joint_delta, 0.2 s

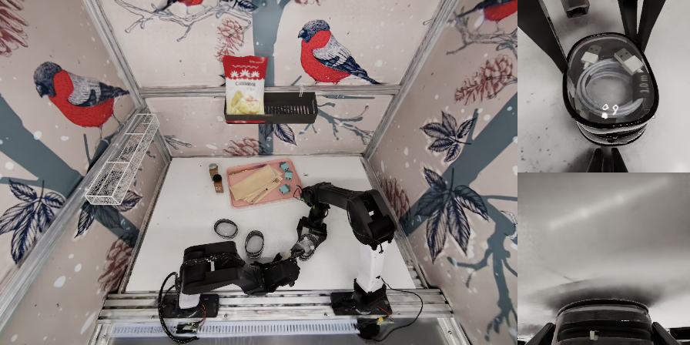R joints 21 115 73 -71 -20 41, 225 -153 25, -47 18 -86, -39 -92 2, 68. L joints -79 109 37 34 -28 -20, 154 -87 20, 59 -59 -55, -71 -71 0, 8. Camera -122 56 887, 65 0 -76, -1 -100 -1

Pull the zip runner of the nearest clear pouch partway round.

R477472459551470589493 L476518546428428385495
